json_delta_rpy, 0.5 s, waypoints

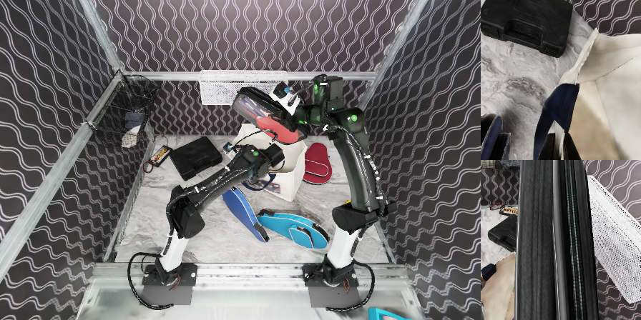R 415 -73 456, 60 70 -40, 80 -48 36, 33. L 358 41 233, 63 33 -70, 68 -67 30, 8. Camera -123 38 883, 62 0 -79, 0 -100 0

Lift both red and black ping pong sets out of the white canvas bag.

{"right": {"position": {"x": -2.6, "y": -0.8, "z": -0.1}, "rotation": {"roll": 0.0, "pitch": 0.0, "yaw": -0.5}, "grip": 0.00}, "left": {"position": {"x": -3.7, "y": 1.4, "z": 0.0}, "rotation": {"roll": 2.8, "pitch": 3.1, "yaw": -0.2}, "grip": 0.51}}
